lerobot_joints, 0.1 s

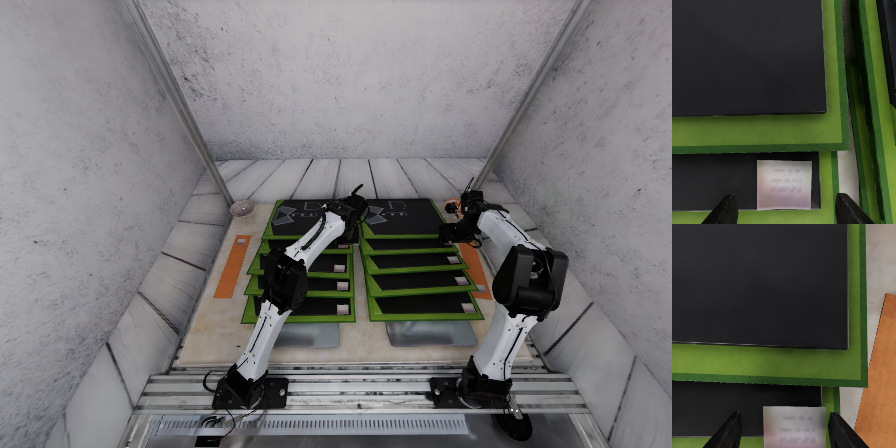R joints -8 118 99 -53 -4 -10, 470 -366 101, 33 1 -94, 4 -100 0, 56. L joints -34 138 132 -68 -10 -32, 462 35 101, 33 0 -94, 0 -100 -1, 56. Camera -59 61 801, 66 0 -75, 0 -100 -1
{"right_j1.pos": -8.0, "right_j2.pos": 118.0, "right_j3.pos": 99.1, "right_j4.pos": -52.8, "right_j5.pos": -4.2, "right_j6.pos": -10.2, "right_grip.pos": 58, "left_j1.pos": -34.3, "left_j2.pos": 138.2, "left_j3.pos": 132.1, "left_j4.pos": -67.6, "left_j5.pos": -10.2, "left_j6.pos": -31.6, "left_grip.pos": 58}

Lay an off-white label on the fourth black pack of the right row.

{"right_j1.pos": -8.1, "right_j2.pos": 117.8, "right_j3.pos": 99.3, "right_j4.pos": -53.0, "right_j5.pos": -4.2, "right_j6.pos": -10.3, "right_grip.pos": 59, "left_j1.pos": -34.3, "left_j2.pos": 138.8, "left_j3.pos": 132.8, "left_j4.pos": -68.1, "left_j5.pos": -10.2, "left_j6.pos": -31.6, "left_grip.pos": 60}
